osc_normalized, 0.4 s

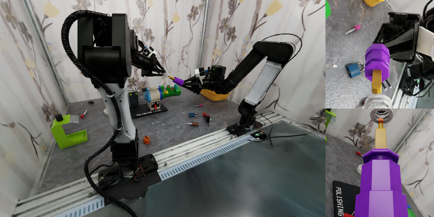R 265 -77 198, 37 93 2, 76 -32 57, 16. L 263 55 274, 1 -87 -49, -66 -38 65, 23. Camera -328 326 430, 80 -37 -48, -42 -91 0

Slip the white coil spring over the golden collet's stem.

[0.000, 0.000, 0.000, 0.000, 0.000, 0.000, 1.00, 0.010, -0.047, -0.018, -0.005, 0.002, 0.009, 1.00]
